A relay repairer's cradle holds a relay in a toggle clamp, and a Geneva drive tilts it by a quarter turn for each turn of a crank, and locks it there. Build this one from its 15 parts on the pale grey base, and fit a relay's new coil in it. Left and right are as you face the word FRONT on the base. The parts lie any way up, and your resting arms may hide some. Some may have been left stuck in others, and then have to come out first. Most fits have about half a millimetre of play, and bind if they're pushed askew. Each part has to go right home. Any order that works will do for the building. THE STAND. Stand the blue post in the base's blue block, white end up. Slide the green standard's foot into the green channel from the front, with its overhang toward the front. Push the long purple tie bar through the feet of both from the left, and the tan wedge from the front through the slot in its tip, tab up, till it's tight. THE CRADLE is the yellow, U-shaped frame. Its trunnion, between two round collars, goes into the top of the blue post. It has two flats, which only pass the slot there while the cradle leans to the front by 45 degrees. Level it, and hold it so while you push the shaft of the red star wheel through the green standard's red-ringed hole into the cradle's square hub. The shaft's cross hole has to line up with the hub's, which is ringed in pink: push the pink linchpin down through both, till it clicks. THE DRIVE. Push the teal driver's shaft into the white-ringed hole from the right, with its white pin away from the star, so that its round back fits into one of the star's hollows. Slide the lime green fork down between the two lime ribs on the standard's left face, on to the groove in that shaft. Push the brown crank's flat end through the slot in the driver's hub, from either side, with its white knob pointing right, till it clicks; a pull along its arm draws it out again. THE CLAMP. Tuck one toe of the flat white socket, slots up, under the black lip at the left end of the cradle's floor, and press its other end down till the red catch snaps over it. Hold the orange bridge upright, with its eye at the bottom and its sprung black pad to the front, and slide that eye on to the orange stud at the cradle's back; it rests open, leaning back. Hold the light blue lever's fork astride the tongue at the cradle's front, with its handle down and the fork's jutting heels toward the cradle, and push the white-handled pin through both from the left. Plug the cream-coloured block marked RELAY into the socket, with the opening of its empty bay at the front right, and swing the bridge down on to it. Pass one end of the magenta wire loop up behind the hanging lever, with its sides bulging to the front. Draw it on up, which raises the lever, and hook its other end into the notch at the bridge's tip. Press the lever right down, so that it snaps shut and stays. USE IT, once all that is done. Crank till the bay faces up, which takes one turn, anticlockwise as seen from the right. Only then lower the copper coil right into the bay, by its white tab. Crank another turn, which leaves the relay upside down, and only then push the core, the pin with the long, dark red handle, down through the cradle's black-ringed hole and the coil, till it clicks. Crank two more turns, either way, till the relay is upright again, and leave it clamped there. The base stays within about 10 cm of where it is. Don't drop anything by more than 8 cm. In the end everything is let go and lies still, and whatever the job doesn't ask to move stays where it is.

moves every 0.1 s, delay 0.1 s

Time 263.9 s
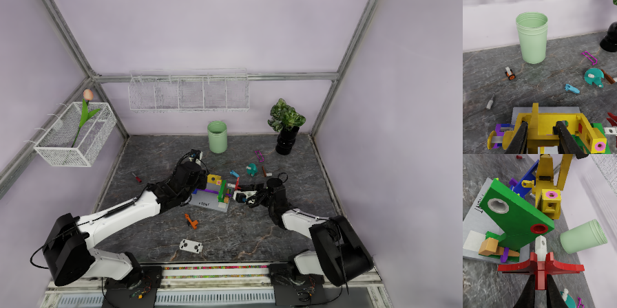C551 R509692359425534556519429568014 L468669370521553582597499476027

L503496505504499499490
L502497504503499499490
L501498502
hold
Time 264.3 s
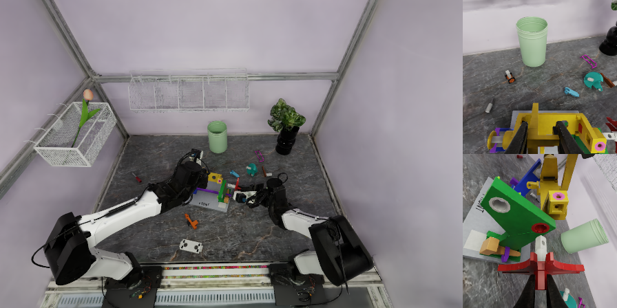C551 R509692359425535556519430568014 L469668371521551584597498477027

hold
hold
hold
hold
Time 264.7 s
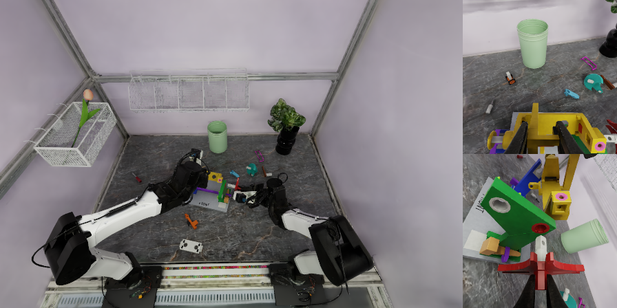C551 R509692359425535556519430568014 L469667371521550584597498477027

L500503500
L501504500
L499506501
L498506502
L498505502
L499504502
